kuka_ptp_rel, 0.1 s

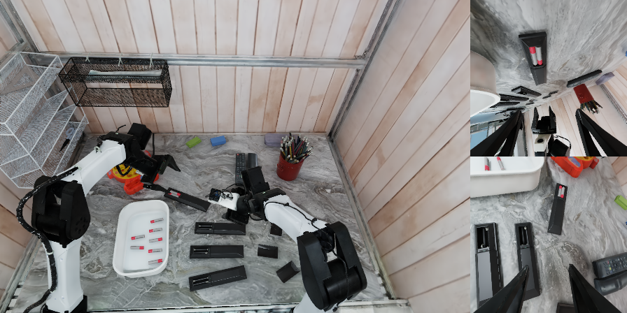R joints 23 96 60 -22 -25 -54, 341 -86 91, 27 57 -77, 96 -18 21, 59. L joints -12 124 107 -62 38 -82, 428 108 118, 2 -63 -78, 91 -31 27, 81. Camera -86 -97 879, 64 -1 -77, 2 -100 3

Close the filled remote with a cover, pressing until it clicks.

R: PTP_REL {A1 -0.42, A2 -1.51, A3 -0.72, A4 -2.62, A5 1.60, A6 -3.08}
R: GRIP(59.9)
L: PTP_REL {A1 0.67, A2 -0.27, A3 -1.21, A4 1.14, A5 2.99, A6 0.52}
L: GRIP(82.3)
